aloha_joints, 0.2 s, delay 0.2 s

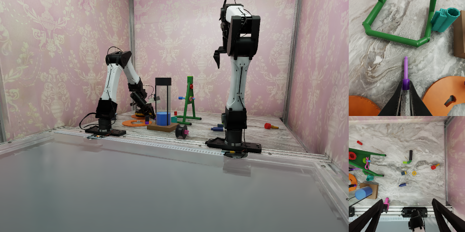R joints 17 80 108 -93 7 16, 258 -246 329, 42 0 -91, -1 -100 -1, 94. L joints 4 114 68 -40 42 84, 357 214 22, 9 -66 -75, -99 -14 1, 13. Camera -796 -343 273, 92 33 -19, 34 -94 0
[0.068, 1.990, 1.187, -0.704, 0.730, 1.468, 0.14, 0.299, 1.391, 1.888, -1.627, 0.123, 0.285, 1.00]

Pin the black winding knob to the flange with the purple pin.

[0.051, 1.833, 1.243, -0.933, 0.683, 1.052, 0.00, 0.299, 1.391, 1.888, -1.627, 0.123, 0.285, 1.00]
